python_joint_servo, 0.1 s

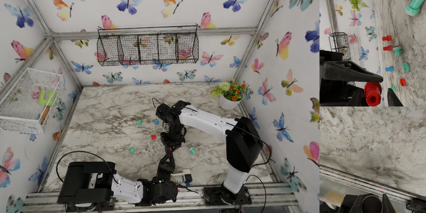R joints 44 104 82 -74 -19 32, 182 -53 117, -30 18 -94, 15 -96 -24, 25. L joints -90 106 38 43 -70 70, 152 -52 116, 93 -33 -14, -11 11 -99, 37. Camera -101 -6 808, 62 -1 -78, -4 -100 -1
right.servo_j([0.770, 1.807, 1.427, -1.295, -0.329, 0.557])
right.gripper.move(0.025)
left.servo_j([-1.579, 1.849, 0.659, 0.751, -1.216, 1.214])
left.gripper.move(0.037)

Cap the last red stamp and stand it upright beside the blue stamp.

right.gripper.move(0.000)
left.servo_j([-1.579, 1.850, 0.651, 0.783, -1.209, 1.224])
